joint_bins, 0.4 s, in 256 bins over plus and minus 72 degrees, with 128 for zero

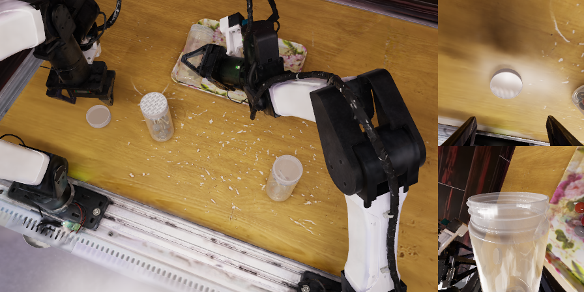R joints 42 124 73 24 -36 49, 348 138 100, 15 92 -36, 37 -39 -84, 55. L joints 3 76 49 -64 0 -14, 199 314 84, 0 -1 -100, 28 -96 1, 72. Camera -97 -81 735, 40 15 -91, 34 -94 0

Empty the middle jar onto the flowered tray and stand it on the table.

118 126 120 137 125 118 39 118 126 141 114 129 135 200
